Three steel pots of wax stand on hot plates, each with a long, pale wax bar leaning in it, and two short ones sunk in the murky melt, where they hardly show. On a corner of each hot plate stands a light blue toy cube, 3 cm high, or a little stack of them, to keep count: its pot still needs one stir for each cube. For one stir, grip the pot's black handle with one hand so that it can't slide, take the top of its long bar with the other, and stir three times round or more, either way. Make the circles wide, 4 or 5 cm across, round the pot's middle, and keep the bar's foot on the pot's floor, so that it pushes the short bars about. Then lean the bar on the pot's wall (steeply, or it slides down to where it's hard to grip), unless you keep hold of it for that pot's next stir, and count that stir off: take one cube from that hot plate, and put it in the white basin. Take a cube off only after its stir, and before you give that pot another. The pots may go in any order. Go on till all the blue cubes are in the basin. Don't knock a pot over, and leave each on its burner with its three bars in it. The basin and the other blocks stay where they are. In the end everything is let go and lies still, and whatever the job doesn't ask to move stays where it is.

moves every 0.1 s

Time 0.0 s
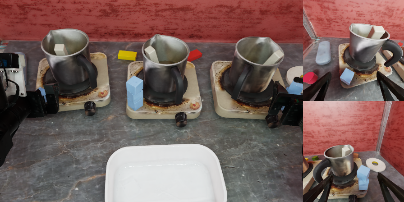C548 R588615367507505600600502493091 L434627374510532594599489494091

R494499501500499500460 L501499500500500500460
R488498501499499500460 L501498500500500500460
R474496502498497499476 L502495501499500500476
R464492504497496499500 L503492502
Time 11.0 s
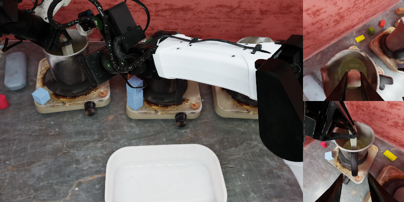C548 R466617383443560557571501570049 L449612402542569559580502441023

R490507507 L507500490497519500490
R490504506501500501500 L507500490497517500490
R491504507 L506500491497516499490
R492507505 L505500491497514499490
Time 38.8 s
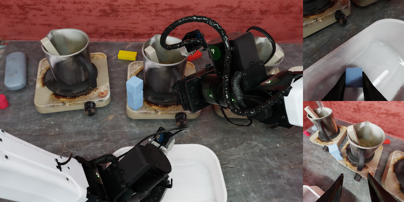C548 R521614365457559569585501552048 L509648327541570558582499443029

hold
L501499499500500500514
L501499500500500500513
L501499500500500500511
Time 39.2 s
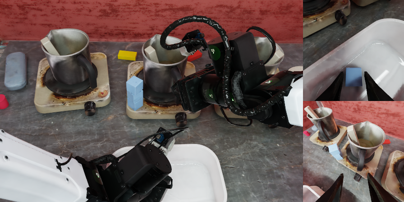C548 R521614365457559569585501552048 L509648327541570558582499442041

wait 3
L500493500
L500488500
R501500500 L500474500
R501501500501501501500 L501462500
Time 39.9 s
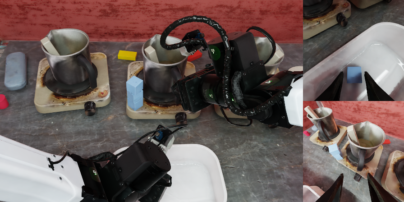C548 R521614365457558569585501552048 L509644326542570558582499443041

R501501500502502501500 L502453501
R501501500502503501500 L499453500
R502501500502503501500 L495471498498500504500
R502499501502503502500 L491479501498501505500
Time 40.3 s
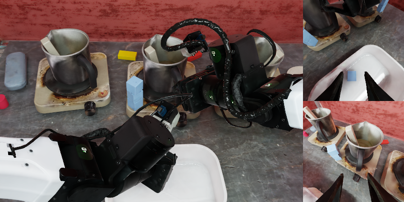C548 R522615365458557571586500551048 L511628328545567560582497443041

R501499500503503502500 L489482506498502505500
R501499500503504502500 L489477517500505503500
R500499500503504502500 L491469528502506500500
R500497501503504503500 L493471528503508499500
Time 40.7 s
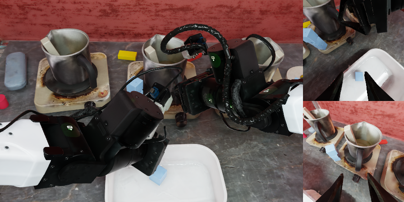C548 R522616365460555573587500549048 L506622334543567561582499443041

R501497501504504503500 L495475528503510499500
R501498501504505503500 L496477529503513498500
R501498500504505503500 L496476533504513497500
R500497500503504502500 L501480522504512497500
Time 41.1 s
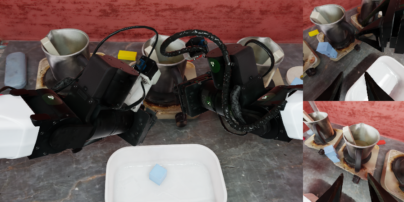C548 R522616365461552576589500545048 L501616345546565561579500439041

R501496501504504503500 L505480522504513496500
R501497501504504503500 L506480526505514495500
R501499501504505503500 L503477537506514494500
R501498501503504502500 L504481529506511495500
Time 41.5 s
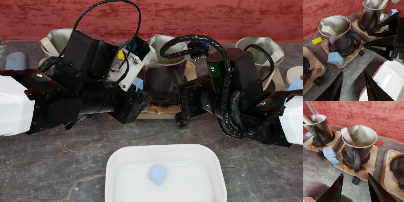C548 R523616365463550578590500543048 L499612353551562559575500434041

R501497501503504502500 L507481527506513495500
R501499501503504502500 L507481528506514495500
R501501500503504502500 L505478538507515494500
R501501500502503502500 L504482530506511495500
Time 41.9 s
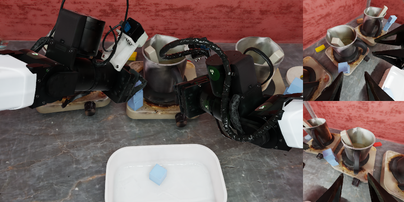C548 R523615366465546581592500540048 L496608365557558558570501429041

R501501501502504502500 L507483528506512494500
R501501501502504502500 L508484529506513494500
R501502501502504502500 L508483536506513494500
R501502500502503501500 L505485530505510495500
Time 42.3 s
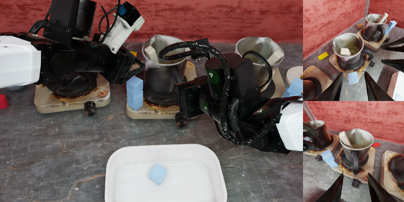C548 R523615366466544583593500538048 L496605375563554556565502424041

R501502501502503501500 L509488523505509496500
R500501500502503502500 L512491518504509496500
R500502500501503502500 L512493519503508496500
L510495518503507497500
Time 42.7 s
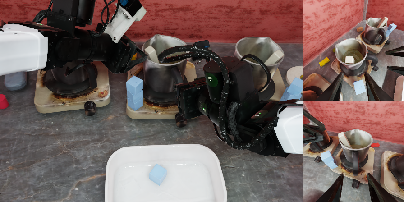C548 R523615366468542585594501535048 L497604381567551554562503421041

L507495515503506497500
R500501501501501500500 L507495512503505497500
L509496510502505497500
R499502501 L510498510502505497500
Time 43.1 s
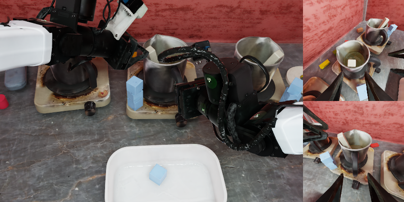C548 R523616366469541585594501534048 L498604384568550554560503420041

R499501502501500500500 L510499510502504497500
R499501502 L511500510502504497500
L509498508502504497500
L508495507502504497500
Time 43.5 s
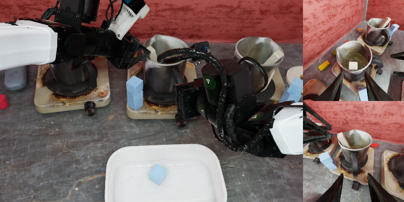C548 R523616367469541586594501534048 L499606386568550553560503420041

L506494505502504497500
L507494503502504497500
L506496503502504497500
L506496503502504497500
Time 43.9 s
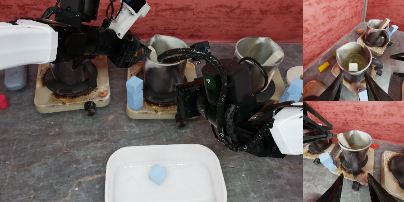C548 R523616367469540586594501534048 L500605386569549553559503419041

L505497503501503498500
L503497502
L501498501
hold
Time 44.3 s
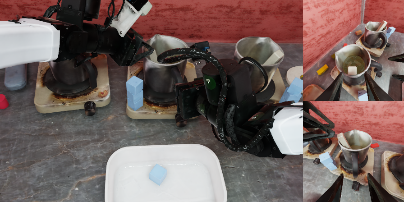C548 R523616367469541586594501534048 L501604387571547552557503418041

hold
hold
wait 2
R498506507 L504506505500500501507
R497511512500501500500 L507509509500500501507
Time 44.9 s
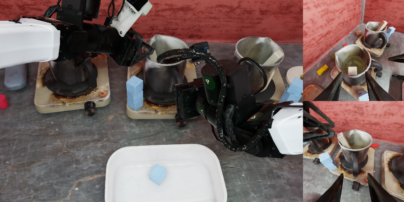C548 R523618367469541586594501534048 L502605388571547551557503418046

R497511512 L508510509
R495504514 L508510507
R495495516503501503500 L506507505
R495493517504501503500 L506505506
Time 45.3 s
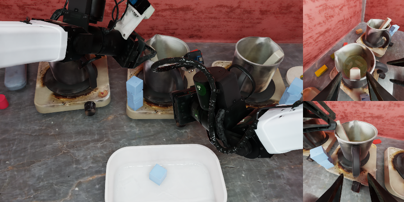C548 R522624369470544585594499533048 L503608390571548551557503418047

R495491516504501503500 L506504504
R495490514504501503500 L506505503502500501500
R495489514504500503500 L505506502
R496490514504501503500 L505508502
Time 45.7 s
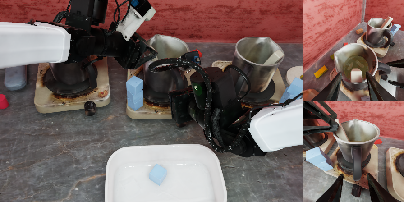C548 R521626371471544585594499533048 L503610391571548551557503418047

R496491514503501503500 L505509501
R496491513503500503500 L504509500
R497489511503500503500 L503507499
R498488510503500503500 L503506498
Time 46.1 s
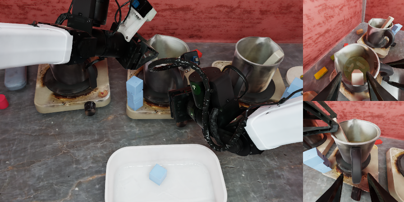C548 R521627372471543585595500532048 L504611392572547552557504418047

R497488508503500503500 L502507498
R496488508502500502500 L502507498
R496489508502500502500 L502508497
R497489508 L502508497
